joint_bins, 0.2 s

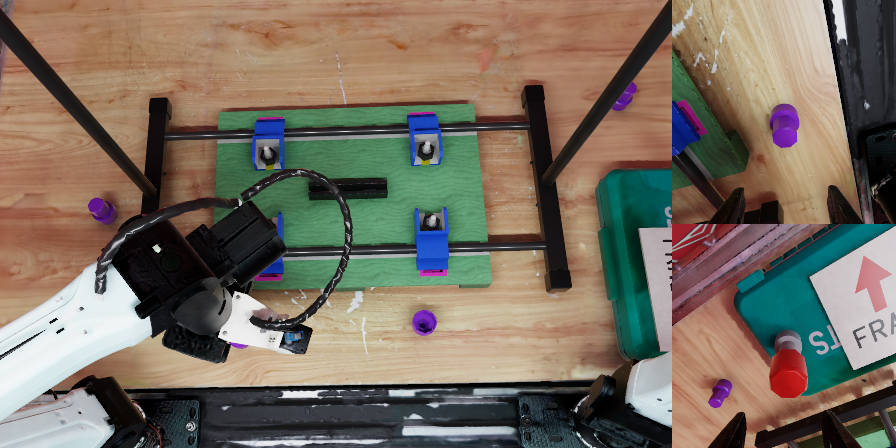R joints -24 103 98 -85 0 95, 301 -450 173, 1 -1 -100, -86 51 -1, 49. L joints -51 72 54 -73 -1 58, 119 164 105, -1 3 -100, -95 30 2, 49. Camera -7 3 846, 32 3 -95, -1 -100 -3

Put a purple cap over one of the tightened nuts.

128 128 128 128 128 128 135 129 128 121 133 128 127 135
